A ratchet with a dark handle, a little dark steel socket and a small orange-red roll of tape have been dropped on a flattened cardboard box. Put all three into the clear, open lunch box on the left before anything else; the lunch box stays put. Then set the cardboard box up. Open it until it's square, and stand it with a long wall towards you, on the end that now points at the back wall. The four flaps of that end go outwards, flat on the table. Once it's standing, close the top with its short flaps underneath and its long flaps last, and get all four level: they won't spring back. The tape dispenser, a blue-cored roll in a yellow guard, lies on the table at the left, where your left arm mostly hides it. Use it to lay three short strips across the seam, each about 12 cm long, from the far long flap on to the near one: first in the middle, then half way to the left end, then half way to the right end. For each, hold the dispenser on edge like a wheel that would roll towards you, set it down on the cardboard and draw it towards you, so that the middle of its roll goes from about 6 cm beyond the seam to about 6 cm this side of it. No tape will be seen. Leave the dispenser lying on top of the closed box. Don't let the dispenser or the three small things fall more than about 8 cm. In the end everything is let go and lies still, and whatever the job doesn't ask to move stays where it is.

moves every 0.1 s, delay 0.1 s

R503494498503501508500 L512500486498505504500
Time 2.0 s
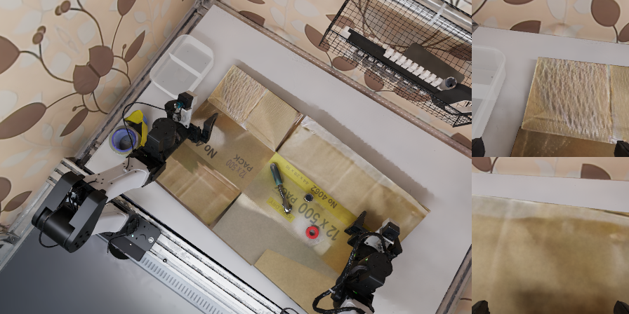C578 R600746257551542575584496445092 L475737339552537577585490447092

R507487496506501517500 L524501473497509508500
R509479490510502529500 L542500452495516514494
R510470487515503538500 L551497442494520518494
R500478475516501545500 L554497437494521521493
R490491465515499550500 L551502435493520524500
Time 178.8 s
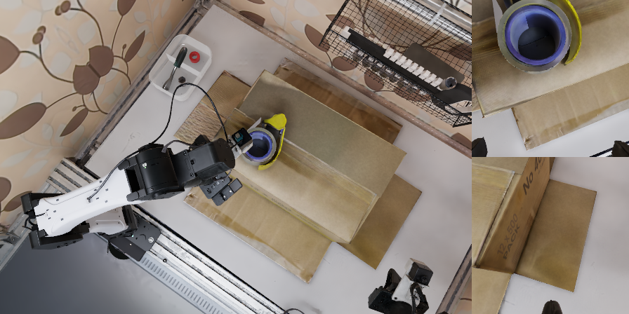C578 R590712228522571567595500468000 L492693285543588522559492419091

L506485501504500491500
L510486504504499492500
L510486504504499492500
L510485504504499492500
L510485504504499492500
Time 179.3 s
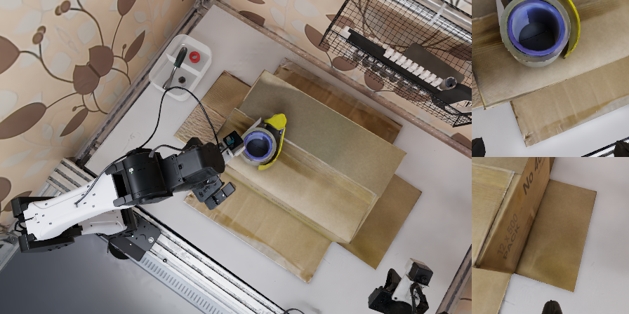C578 R590712228522571567595500468000 L491693285544587522558491419091

L508486505504499492500
L506488504504499494500
L503490503503500495500
L501493501501500497500
L500496501
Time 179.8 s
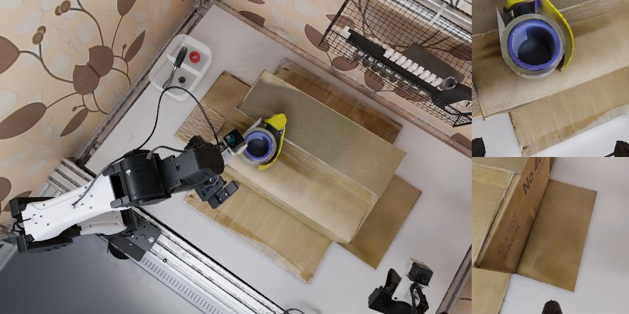C578 R590712228522571567595500468000 L494690286549583525558490419091

hold
hold
hold
R500500500500500500540
R500500500500500500540
R500500500500500500540
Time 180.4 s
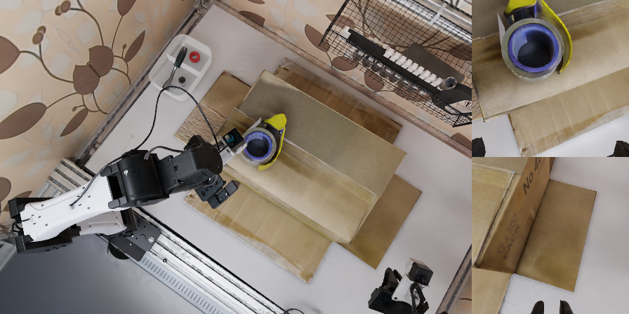C578 R590712228522571567595500468039 L494689286550583525558490419091

R500500500500500500540
R500500500500500500540
R500500500500500500527
R500500500500500500510
hold
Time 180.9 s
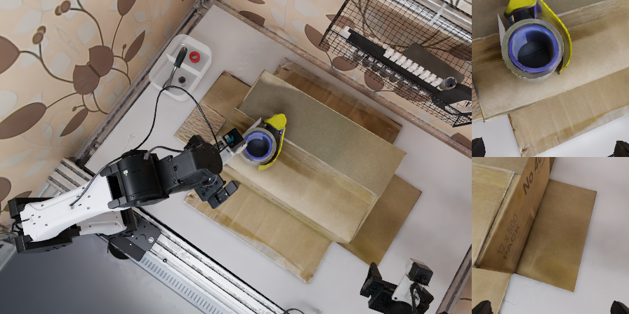C578 R590712228522571567595500468091 L494689286550583525558490419091

hold
hold
hold
hold
hold
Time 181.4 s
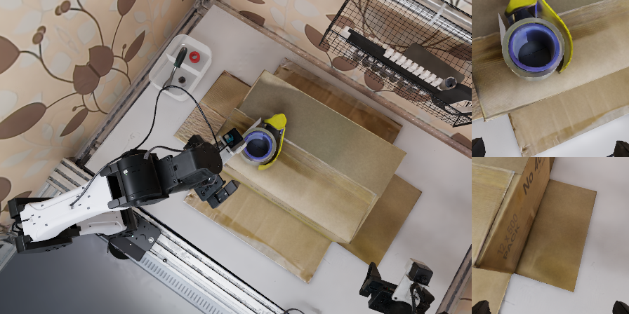C578 R590712228522571567595500468091 L494689286549583525558490419091

hold
hold
hold
hold
hold
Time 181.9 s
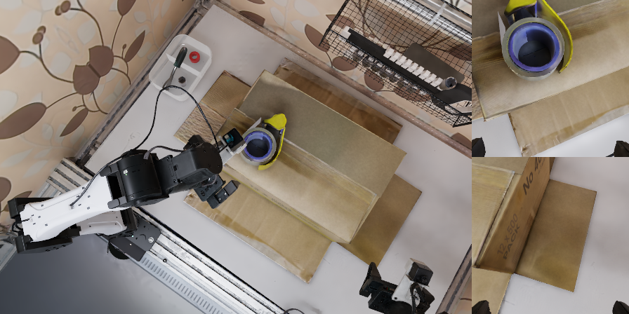C578 R590712228522571567595500468091 L493689286549583525558490419091

hold
hold
hold
hold
hold
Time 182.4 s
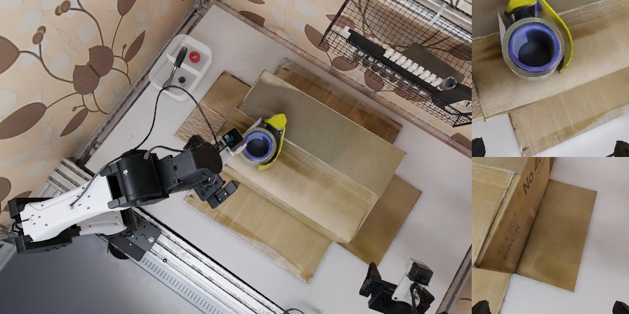C578 R590712228522571567595500468091 L493689286549583525558490419091

done
